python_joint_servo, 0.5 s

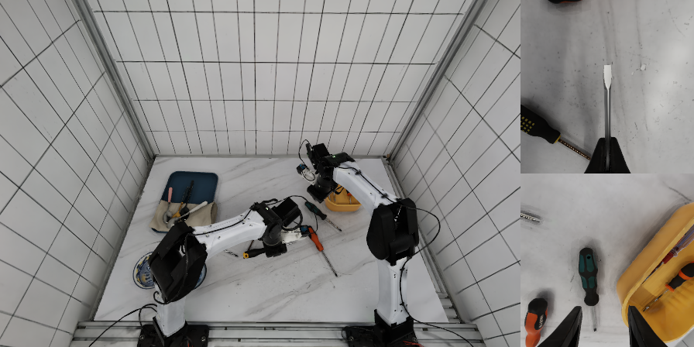R joints 19 123 109 -64 8 -23, 449 -170 110, 26 -6 -96, 65 -73 22, 43. L joints -50 108 81 -51 -1 27, 256 1 77, 13 -16 -98, -97 -23 -9, 4. Camera -115 53 891, 65 0 -76, 0 -100 0
right.servo_j([0.334, 2.138, 1.902, -1.111, 0.140, -0.409])
right.gripper.move(0.043)
left.servo_j([-0.871, 1.882, 1.410, -0.897, -0.012, 0.465])
left.gripper.move(0.004)

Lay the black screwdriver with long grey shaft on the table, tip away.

right.servo_j([0.354, 2.086, 1.797, -1.008, 0.170, -0.460])
right.gripper.move(0.044)
left.servo_j([-0.959, 1.727, 1.225, -0.856, -0.042, 0.145])
left.gripper.move(0.000)
